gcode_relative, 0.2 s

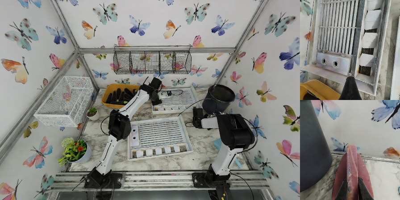R 349 -447 63, 20 -95 -25, -98 -20 -2, 17. L 491 -28 132, 37 -37 -85, -93 -20 -32, 0. Camera -53 42 802, 63 0 -77, -1 -100 0

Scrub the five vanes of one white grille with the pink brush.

T1 G91 G1 X0.1 Y-0.5 Z0.1 A0.0 B0.0 C0.0 S0.0
T2 G91 G1 X-1.7 Y0.8 Z-10.3 A1.0 B0.5 C-0.5 S0.0
